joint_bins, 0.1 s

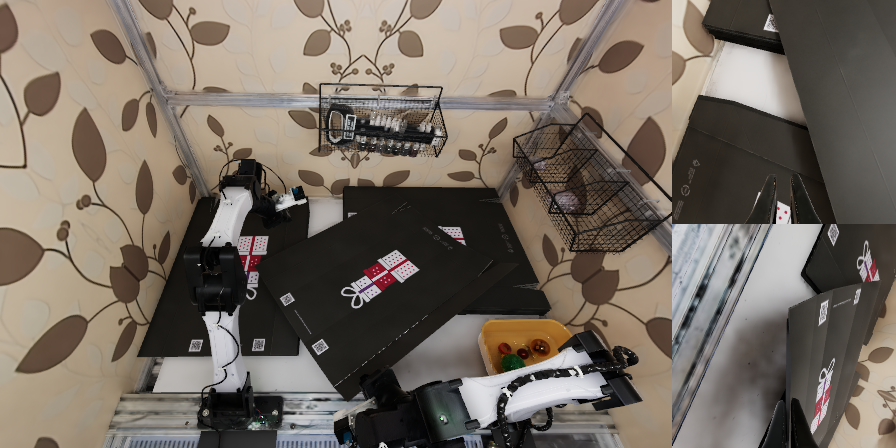R joints 101 81 61 -51 36 -29, 38 7 161, 53 39 -75, 63 41 66, 2. L joints -1 124 117 -63 29 69, 495 220 172, 32 -48 -82, -93 -31 -19, 9. Camera -123 79 885, 64 -1 -77, -1 -100 1

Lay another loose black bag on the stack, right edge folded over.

126 122 121 137 122 111 0 128 128 128 128 128 128 22
